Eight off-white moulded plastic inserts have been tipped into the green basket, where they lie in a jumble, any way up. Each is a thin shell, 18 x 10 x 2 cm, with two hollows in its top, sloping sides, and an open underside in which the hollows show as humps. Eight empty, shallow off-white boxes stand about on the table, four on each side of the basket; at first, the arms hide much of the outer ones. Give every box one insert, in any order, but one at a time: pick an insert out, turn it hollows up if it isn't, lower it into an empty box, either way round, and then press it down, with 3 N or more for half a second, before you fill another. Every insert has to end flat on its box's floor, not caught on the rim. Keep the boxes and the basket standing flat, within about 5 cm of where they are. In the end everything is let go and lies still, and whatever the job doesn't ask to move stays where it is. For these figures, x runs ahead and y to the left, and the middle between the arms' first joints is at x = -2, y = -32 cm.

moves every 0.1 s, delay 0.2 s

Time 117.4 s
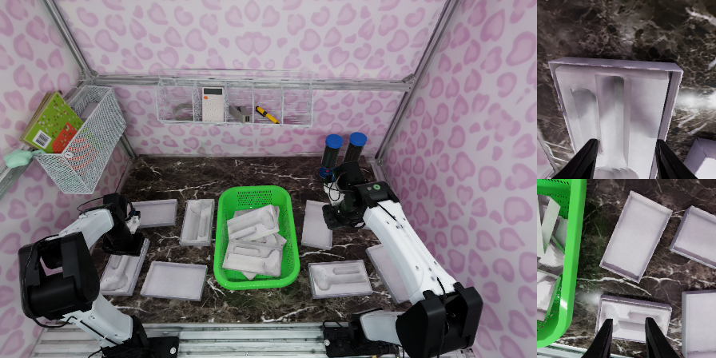C550 R550671349493595531597500523028 L384710339483599501599517501053

L486504503500502507500
L488507503500501507500
L489506501499501506500
L489505502499501506500
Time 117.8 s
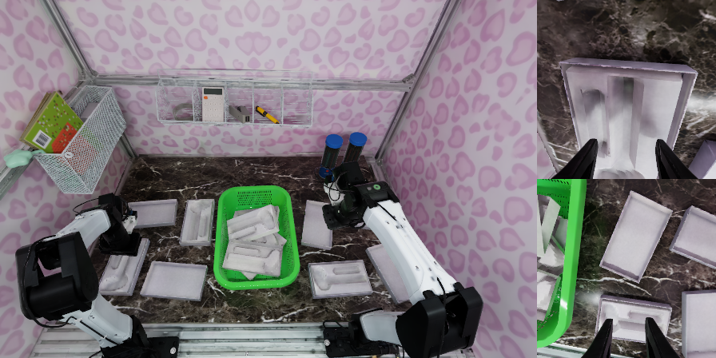C550 R550671349493595531597500523028 L383711340483598502599517501053

L488505502499501506500
L489507501499501506500
L489510501499501506500
L489510501498501506500
L489510501498501506500
L489509501498501506500
L489509501498501506500
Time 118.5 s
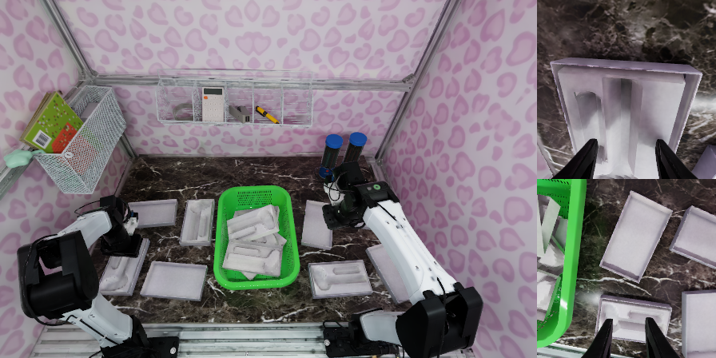C550 R550671349493595531597500523028 L383712339483599502599517501053

L489509501498501506500
L489509501498501506500
L489509501498501506500
L489509501498501506500
L489509501498501506500
L489509501498501506500
L489509501498501506500
L489509501498501506500
L489509501498501506500
L489509501498501506500
L489509501498501506500
L489509501498501506500
L489509501498501506500
L495501501499500503500
L500493501499500499500
L500484501498500499500
L499475503497499499500
L507468501497505501472
L517465499497511502472
L536467492497520502484
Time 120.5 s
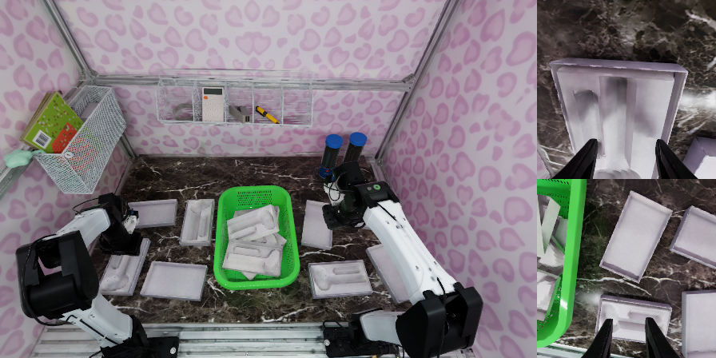C550 R550671349493595531597500523028 L385708341488599502599512501041

L549465491499527501500
L555465491501531501500
L556469488501532501500
L555474485499532501500
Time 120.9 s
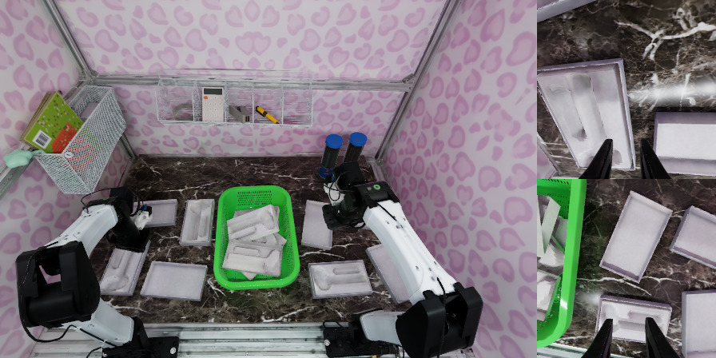C550 R550671349493595531597500523028 L401700340492600504597508478025

L555476484499533500500
L554476484500532500500
L554473487502532500500
L554470490504532500500
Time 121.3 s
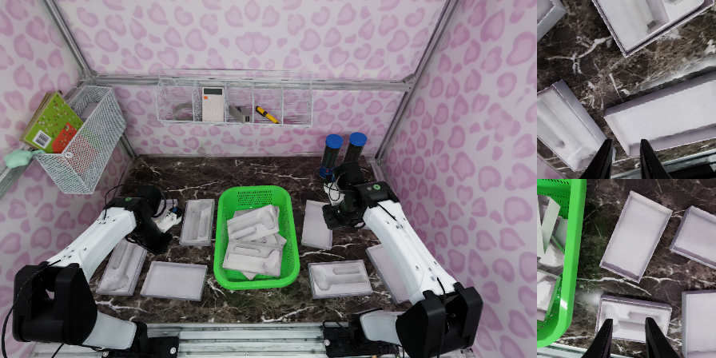C550 R550671349493595531597500523028 L422694335499600505584503446025

L554469492506532499500
L554471491506532499500
L553473491506532498500
L553475492506532498500
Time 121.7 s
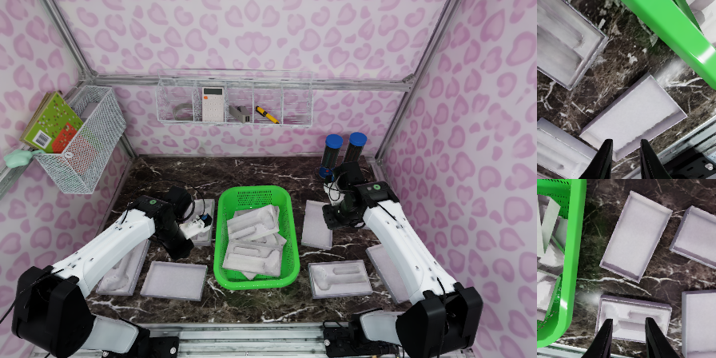C550 R550671349493595531597500523028 L443688330506600505560500420025

L553479493505532498500
L552486492505532499500
L551491492505532499500
L543500495505530498500
